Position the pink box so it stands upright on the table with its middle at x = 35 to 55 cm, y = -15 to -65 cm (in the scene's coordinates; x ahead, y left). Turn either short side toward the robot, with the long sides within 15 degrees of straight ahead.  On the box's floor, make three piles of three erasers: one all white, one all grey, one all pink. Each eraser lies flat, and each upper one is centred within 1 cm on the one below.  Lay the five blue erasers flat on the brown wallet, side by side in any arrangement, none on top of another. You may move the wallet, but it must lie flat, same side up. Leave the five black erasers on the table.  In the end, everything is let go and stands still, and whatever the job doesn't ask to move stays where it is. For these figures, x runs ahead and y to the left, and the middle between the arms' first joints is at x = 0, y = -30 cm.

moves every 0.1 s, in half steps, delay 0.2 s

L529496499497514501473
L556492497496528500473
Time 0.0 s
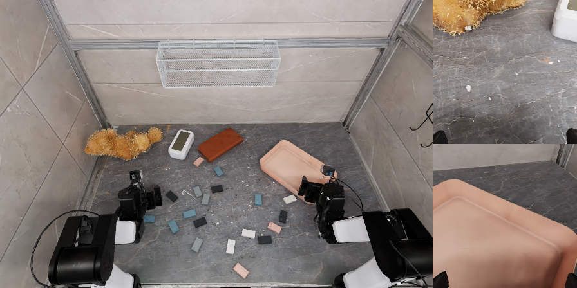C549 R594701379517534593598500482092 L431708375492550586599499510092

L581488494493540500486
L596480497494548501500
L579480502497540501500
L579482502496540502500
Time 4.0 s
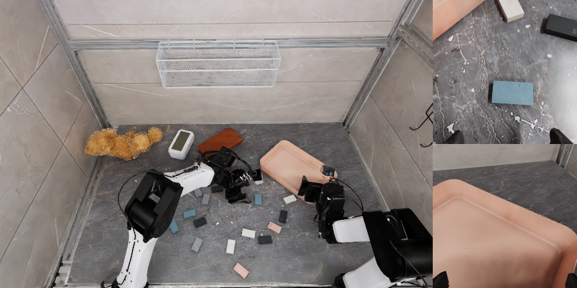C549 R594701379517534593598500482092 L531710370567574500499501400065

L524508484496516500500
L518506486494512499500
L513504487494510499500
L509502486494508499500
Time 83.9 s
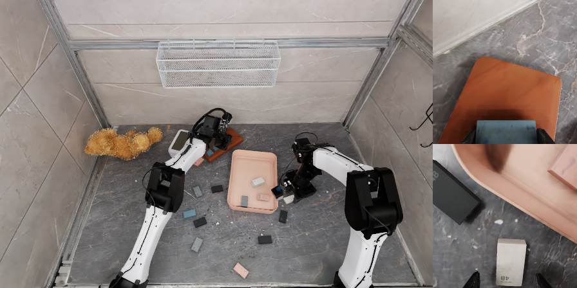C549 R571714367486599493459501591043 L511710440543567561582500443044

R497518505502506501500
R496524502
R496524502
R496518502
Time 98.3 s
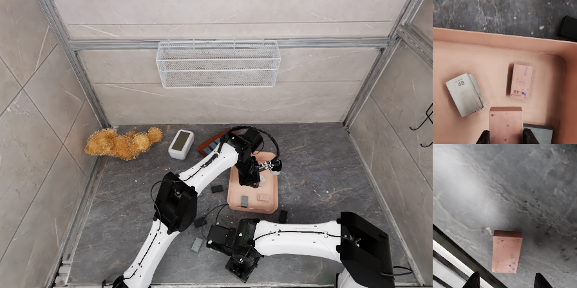C549 R520713304503600498558500581043 L537701374539592499497500400023

R492494505 L523548482497516501490
R495492504 L516542482496512502490
R498492503 L511542483494508501490
R498492503 L504540486494506501490
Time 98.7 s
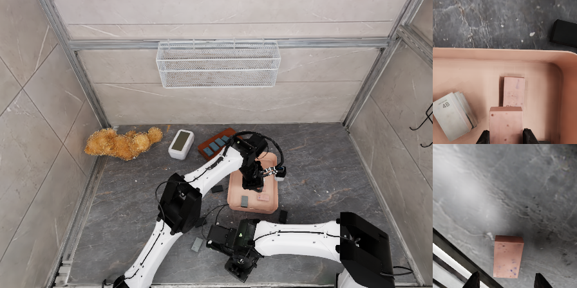C549 R520713304501600499558500581043 L541704372539592497490501401023

R499494502 L502542489494504501490
R499496502 L503536492496504502490
L503530492
L501532491
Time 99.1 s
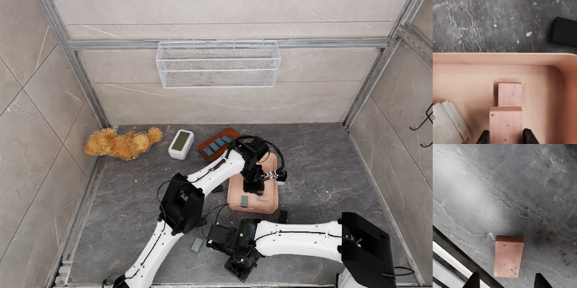C549 R519712304500600499558501581043 L541708371539592496488500401023

L499538490494504501490
L499536490494504501490
L501528491494504501490
L501522491
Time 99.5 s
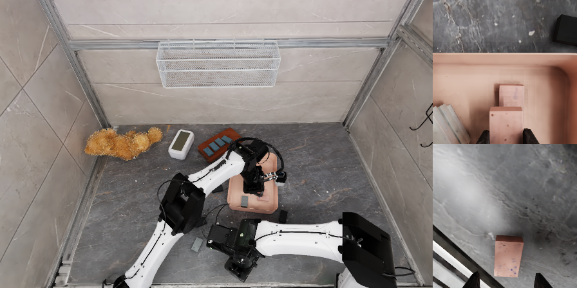C549 R519712304500600499558501581043 L542710371539592496488501401023

L499520490494502501490
L499520490494502501490
L499520490493502503490
L498518492496502502490
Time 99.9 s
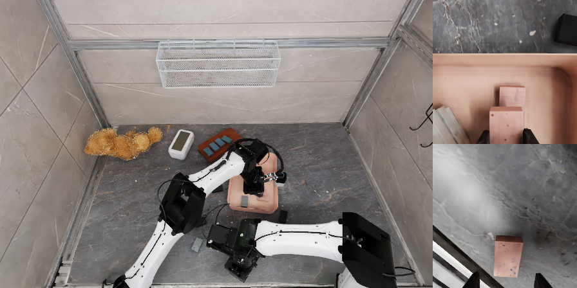C549 R519712304500600500558500581043 L542711371540592496488501401023

L498514492
L499504494
hold
L503494499
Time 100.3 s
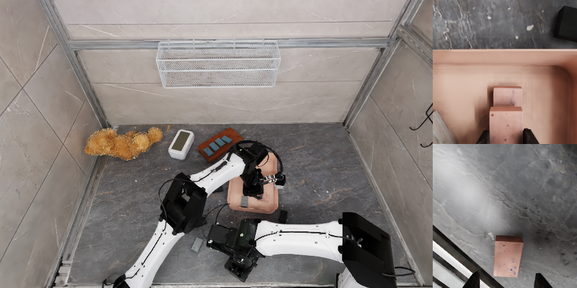C549 R519712304500600500558500581043 L541714370538592494487499401023

L503494499
L502494501
L502494501
L501494503
L501494503
L501494503
L501494503
L501494503
L501494503
L501496503
L501494503
L499496502
L501496503
L501496503
L500496500
R501510498500506500500 L509492501
R501518498500510500500 L516490501
R504526498500514500500 L521490501
R507530497499514497500 L516502493
R505530496499512497500 L503528488493500507490
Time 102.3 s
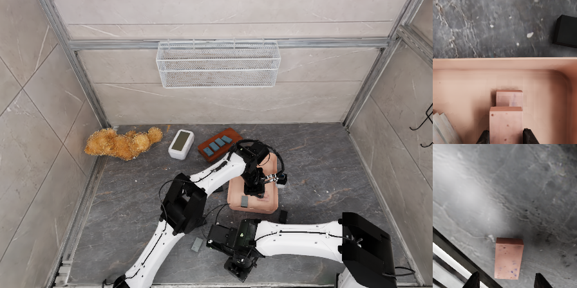C549 R519713304499600500559501580043 L543711371541591496486501401023

R502530497499508497500 L494544487489498510490
R505534496499506497500 L490548489489498510490
R508536495499504494500 L492542490490498508490
R508532495499504494500 L494536491493498507490
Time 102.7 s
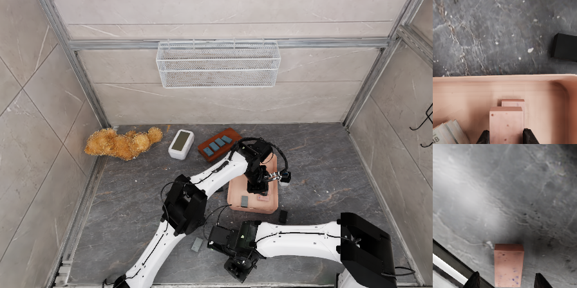C549 R519715305498600500563501578043 L546709371542591497485503401023

R507526497499502494500 L494534491493498507490
R508524495499502494500 L494534491493498507490
R509524494498502492500 L494532491493498507490
R510524495498502492500 L494534491493498507490
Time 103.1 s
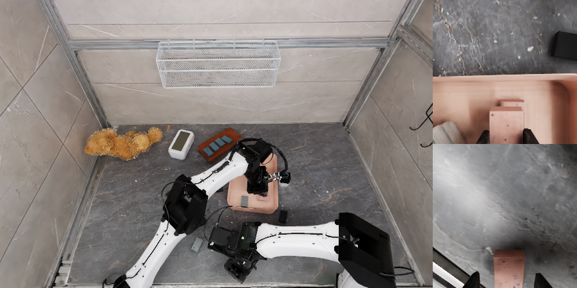C549 R518716305496600501563502577043 L546710371541591496485503401023

R510522495498502492500 L494530491493498507490
R509518496499502494500 L494522494494498506490
R507510497 L496510495
R501504498
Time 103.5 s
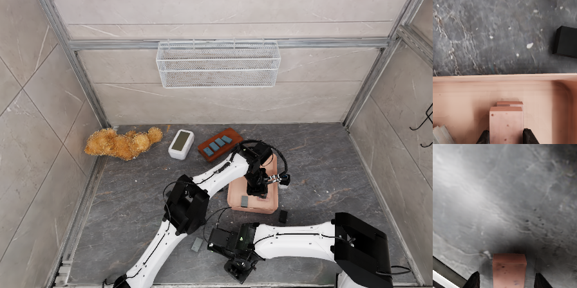C549 R519718304499600500564501577043 L545713370539592494485500401023

L499494502
L501494503
L501494503
L501494503
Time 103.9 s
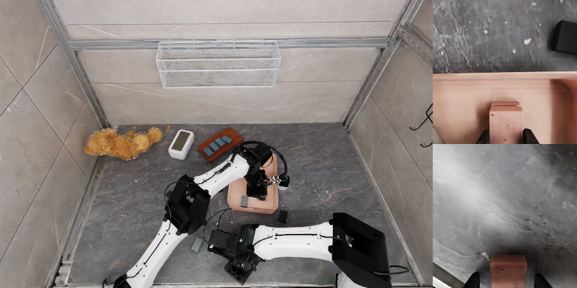C549 R520719304500600500564500577043 L545714370538592493486498401023

L501494503
L501494503
L501494503
L501494503
L501494503
L501494503
L501494503
L501496503
L502496501
L501496503
L502496501
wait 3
L500500500500500500522
L500504500500500500522
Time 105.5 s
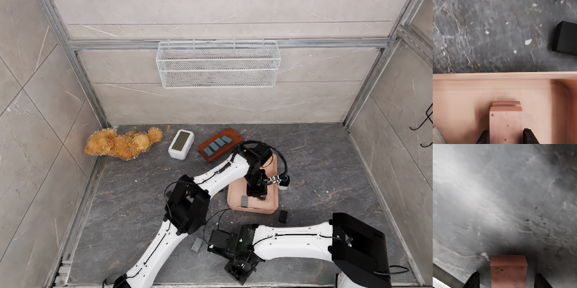C549 R520719304500600500564500577043 L545714370538592493486498401023

L500502500500500500516
hold
L501482503502500497500
L504462505506500494500
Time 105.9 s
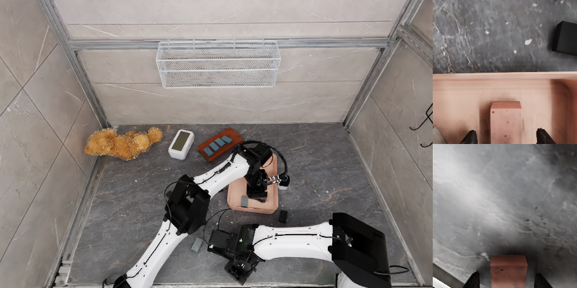C549 R520719304500600500564500577043 L545714370538592493486498401044

L502434504507500493500
L500404504508500491500
L498406503507500493500
L481406500506494494500
L463418491501488498500
L436440486497476501500
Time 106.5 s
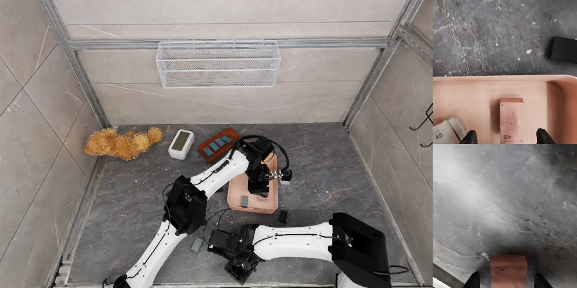C549 R520719304500600500564500577043 L546703371542591497486504401044

L413458488496466502500
L428476498499470502500
R500500500500500500467 L434484511504466498500
R500500500500500500467 L436494512505462496500
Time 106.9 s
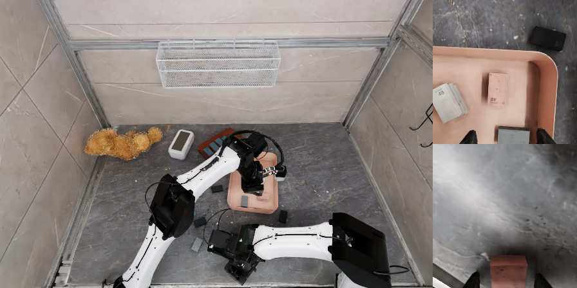C549 R520719304500600500564500577043 L535695367540592499498500400044

R500500500500500500483 L430504503502462497500
R500500500500500500488 L425496510505460496500
R500500500500500500488 L423490513509458494500
R500500500500500500488 L430492510506460494500
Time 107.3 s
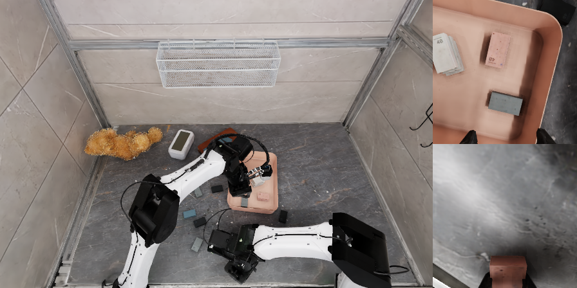C549 R520719304500600500564500577023 L525697365538592504512500401044

R497492501501500503490 L425494510505458496500
R494484501501500506490 L423496510505458496500
R493480503502500508490 L426500505505460496500
R493462503502500508490 L420500504504460498500
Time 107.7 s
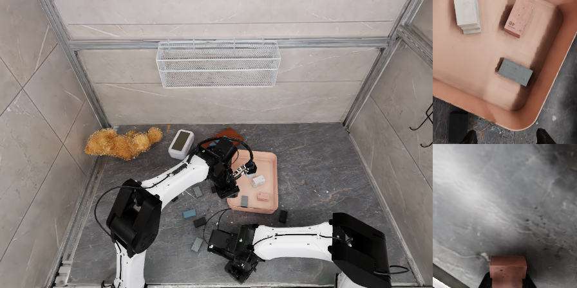C549 R520719304500600500564500577023 L513696365537592513531501405044

R493444503502500508490 L420498504505458496500
R494436501502500508490 L424500504504460498500
R503444511501498506490 L418502503504458498500
R513460520501494503490 L416502502504458498500
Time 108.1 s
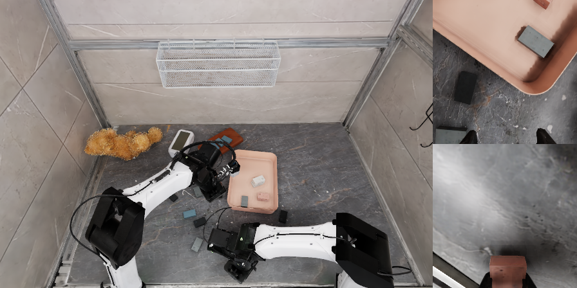C549 R519716304498600501564501577023 L500696364534592520549501413044

R518474523500492500490 L420506499503462499500
R524472541500490500490 L417504500503460499500
R525464554501486503490 L416506499504458498500
R524462555500484504490 L419508497503462499500
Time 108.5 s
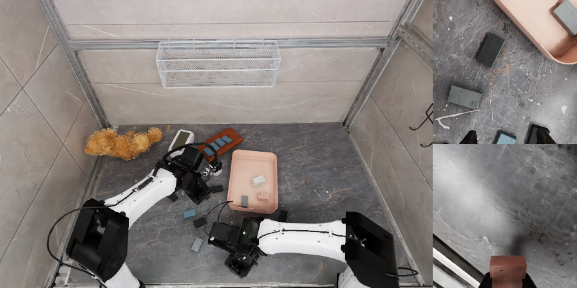C549 R519712307498600501562501578023 L488696363530592526565501424044

R527460562500478504490 L421506495503462499500
R531460564501474503490 L426506498503464499500
R533458572499472502490 L421510495503462499500
R526466549499476502490 L441508496502472501500
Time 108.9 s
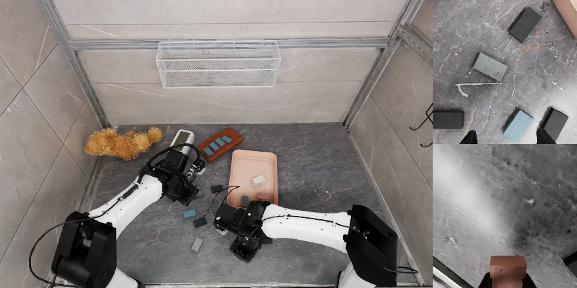C549 R523708317498600501558501581023 L475697362525591532578501438044

R527470548497476501490 L441508496502472501500
R532476551497474498490 L437508496502470501500
R537472566497472498490 L421514491500464500500
R529480551497478498490 L439510492502472501500
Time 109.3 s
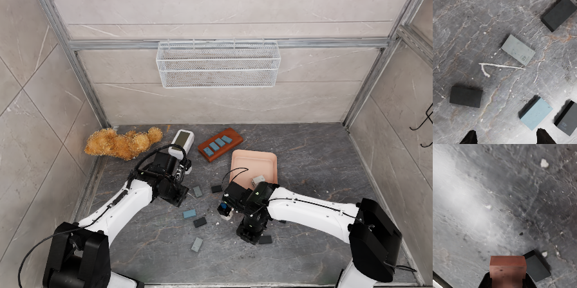C549 R527703328497600502550500586023 L466697362520591536586501450044

R531490548495476497490 L440510493502474501500
R534496552495474497490 L438510494503472499500
R537496568495472497490 L421512491500466500500
R531496552497478498490 L442510492500472500500
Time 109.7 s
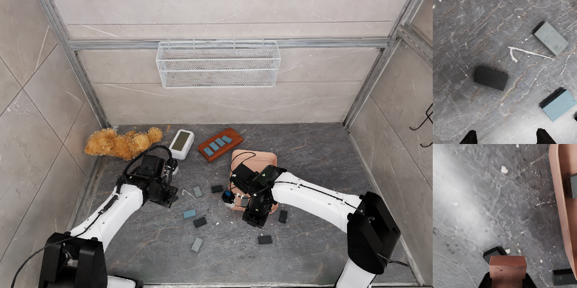C549 R531700338497600502542500591023 L456697361514591538593501463044

R529498551497476498490 L443510493502474501500
R531500552497474498490 L439514488500472500500
R535500569497472498490 L421514486500466500500
R531502552496478500490 L441510489500472500500
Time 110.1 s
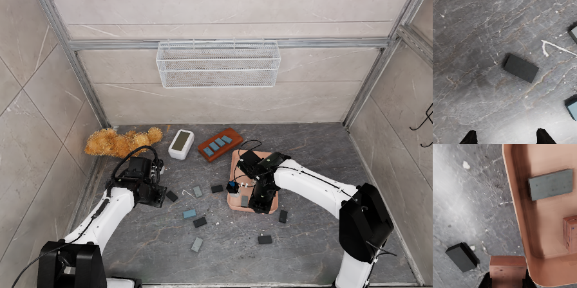C549 R536700349498600502534499594023 L446698360509591540597500477044

R531504552494476499490 L440510491502472501500
R532506551494474499490 L435514487500470500500
R527506550495476497490 L430516487500470500500
R527522540497482498490 L443516490500474500500
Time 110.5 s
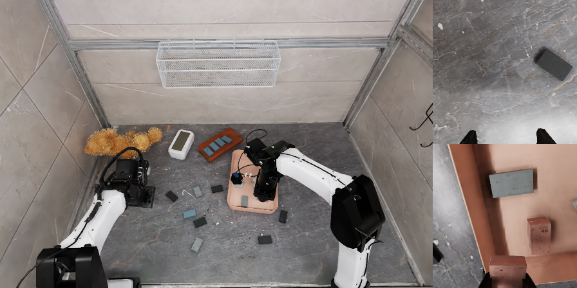C549 R541700360499600502525498597023 L436698359503591541600500492044

R522532525494484499490 L459514493502480501500
R515538517496486500490 L468514494502484501500
R511534516497490501490 L474514493502486501500
R505530510499494502490 L480512494502490501500
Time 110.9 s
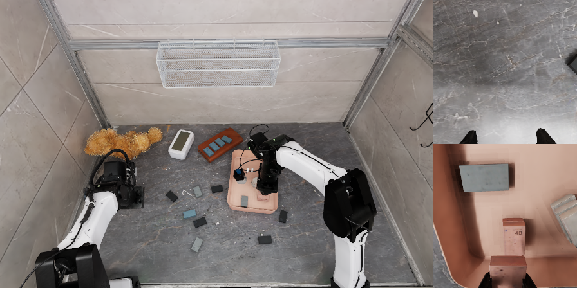C549 R544703367501600501516499599023 L428699358499591541600499504044

R505530503 L487512494502494501500
R504532498 L490510496
R505534496 L493510496
R505530496 L493508496
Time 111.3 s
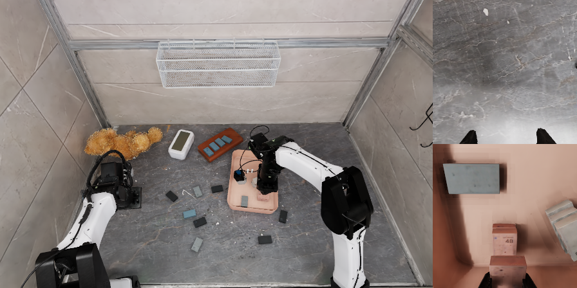C549 R544707369500600502513498599023 L426699358498591541600499508044

R506528494 L493510496
R506530494 L493506496
R506528494 L494502499
R506522494
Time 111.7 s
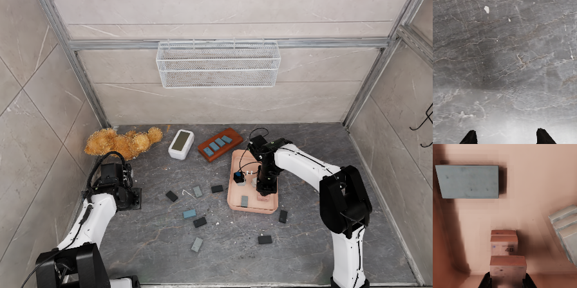C549 R544709370500600502513498599023 L426700357497591541600499508044

R506518494
R507514493
R508514491
R508514491
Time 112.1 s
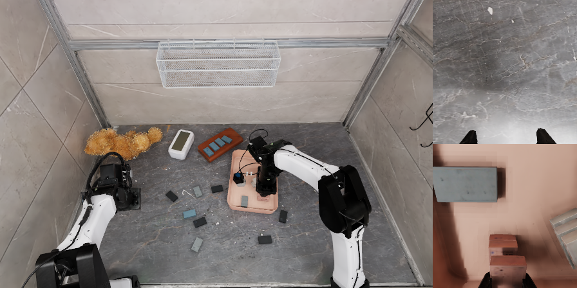C549 R544710370500600502513498599023 L425700357497591542600500509044

R507510493
R502506497
R499504497
R498502496
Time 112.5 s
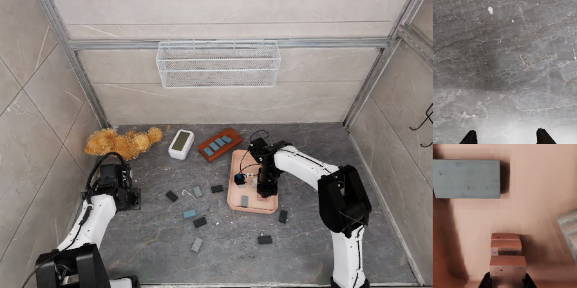C549 R545712369501600501513499599023 L425700357497591542600500509044

R498502496
hold
hold
hold
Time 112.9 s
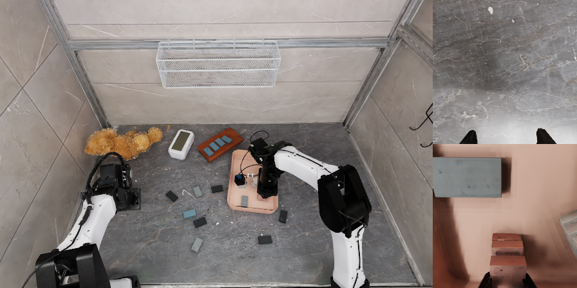C549 R545712369501600500513500599023 L425700357497591542600500509044

hold
hold
R500500500500500500521
R500502500500500500521
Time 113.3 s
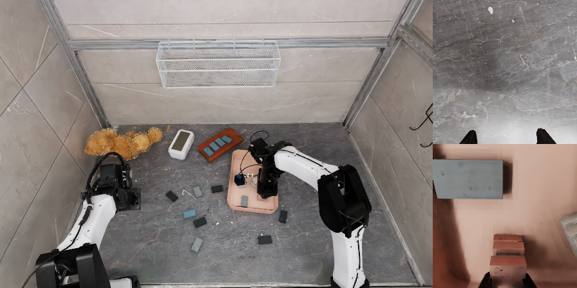C549 R545712369500600500513500599023 L425700357497591542600500509044

R500502500500500500515
hold
R499488502503500502500
R497474505507500504500
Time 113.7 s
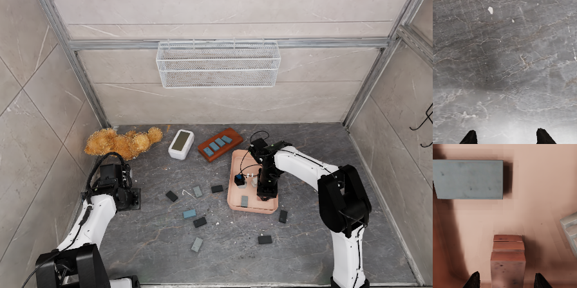C549 R545712369500600500513500599043 L425700357497591542600500509044

R497448505508500505500
R497422505508500505500
R472404499510496514500
R447394495511492524500
R422412484510488532494
R408434478507486535494
R409452476505486534500
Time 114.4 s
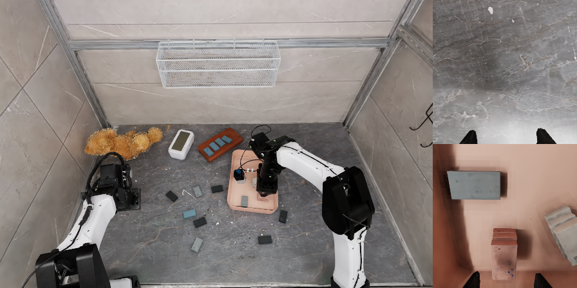C549 R542704369495600502512499599042 L425700357497591542600500509044

R403458482507486538500
R400458487507486542500
R404458487508488540500
R399460484507488542500
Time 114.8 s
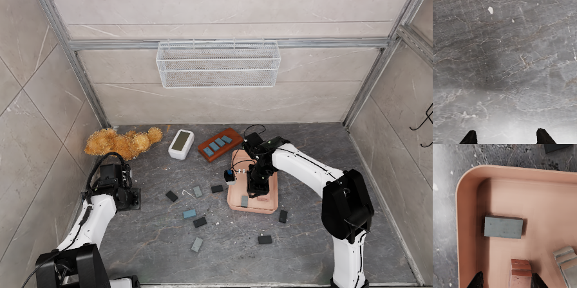C549 R528701365479598500503501600037 L425700357497591542600500509044

R396460482504488543500
R400460482505488541500
R397462483504488543500
R396468482501488543500
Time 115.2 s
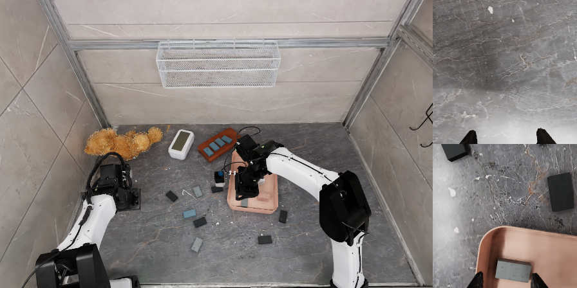C549 R515700362463593497496501600037 L425700357497591542600500509044

R402472483501488540500
R400486482499488539500
R398504481494488539500
R400518479493488538500
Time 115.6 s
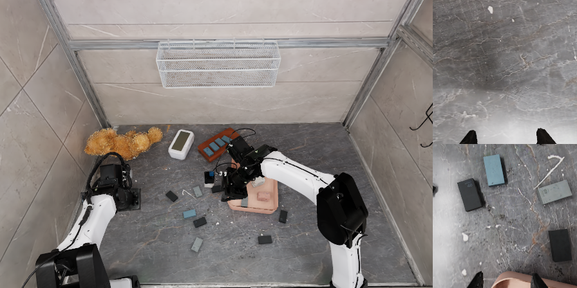C549 R504697360449586496490499600037 L425700357497591542600500509044

R401524481493488538500
R406518484495490537500
R413510488497490536500
R423502492499492532500
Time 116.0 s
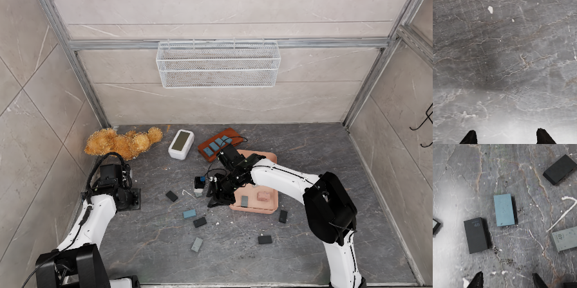C549 R492703356438578488484502599037 L425700357497591542600500509044

R442492494501494524500
R457498497500496519500
R469502497500498514500
R474512496500498512500
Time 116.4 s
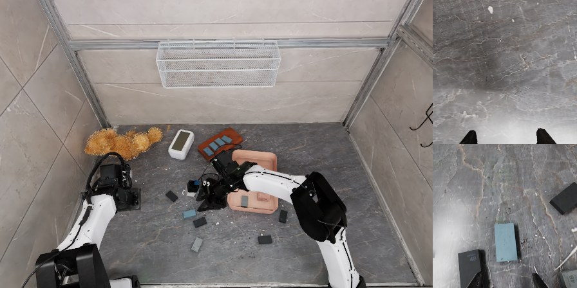C549 R483707355430570485481502598037 L425700357497591542600500509044

R478514493499498509500
R477510495499498509500
R477506495501498510500
R477506495501498510500
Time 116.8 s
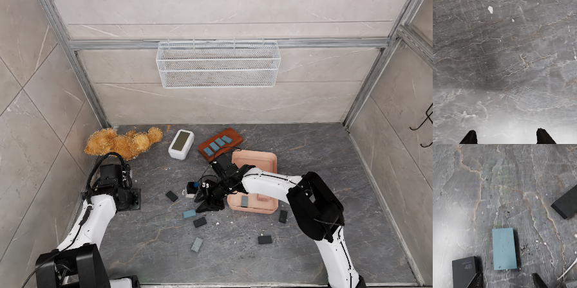C549 R482710355429568485480502598037 L425700357497591542600500509044

R478508493499496509500
R478504493500498507500
R481498493500498507500
R483490494500498507500
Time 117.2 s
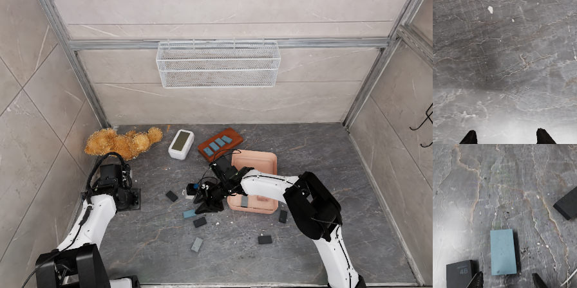C549 R481712355428567484480502598037 L425700357497591542600500509044

R483488497501498506500
R484488495501498506500
R484488495501498506500
R485490498
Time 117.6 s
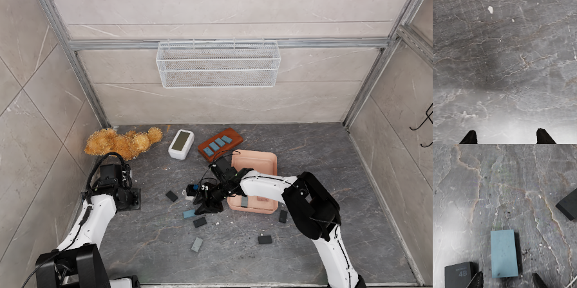C549 R480713355427567484480502598037 L425700357497591542600500509044

R488490500
R493492503
R495494504
R496496502
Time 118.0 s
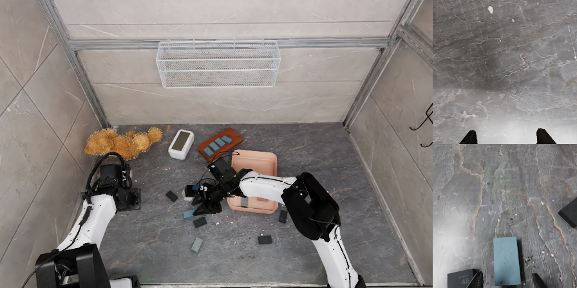C549 R479712354426566483479501598037 L425700357497591542600500509044

R498496503
R498496503
hold
hold
hold
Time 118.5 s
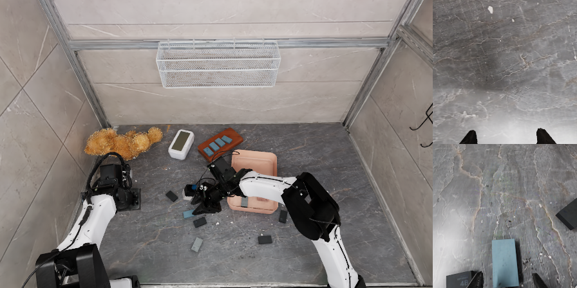C549 R478711354426565484479501598037 L425700357497591542600500509045

R501504498
R501504498
R501504498
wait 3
R493512496500494500500
R486520491500488500500
R482524491500486500500
R486522489500484500500
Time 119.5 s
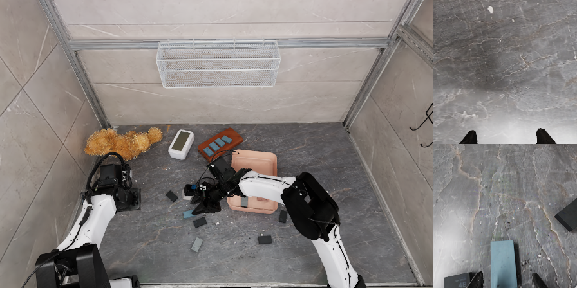C549 R478712354426565483478501598037 L425700357497591542600500509045

R492510490500488500500
R494506494500492500500
R494506494
R491508492
